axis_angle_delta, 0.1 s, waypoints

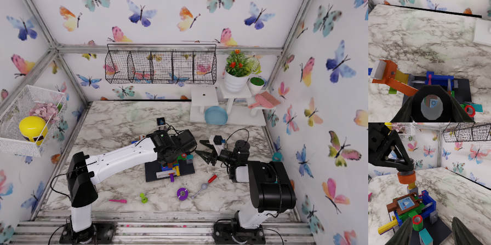R 316 -155 170, 41 91 -5, 91 -41 0, 52. L 310 10 216, 70 23 -67, 27 -96 -5, 46. Camera -125 -75 881, 63 -1 -77, 0 -100 1

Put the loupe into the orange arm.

right position: 0.0 0.0 0.1; rotation: 0.86 -0.50 -0.13 0.1; gripper: 5.2
left position: -0.1 0.2 -0.3; rotation: -0.99 0.09 0.07 0.5; gripper: 0.0
